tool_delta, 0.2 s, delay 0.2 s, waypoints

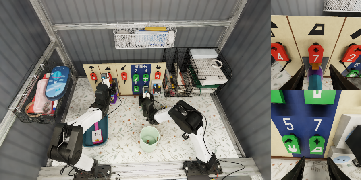R 56 799 587, -2 18 98, 100 -1 2, 50. L -181 660 580, -2 19 98, 100 -1 2, 55. Camera 900, -1 79 61, 100 2 0

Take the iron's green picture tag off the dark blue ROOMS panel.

R500500500500500500501 L498499507500498501499
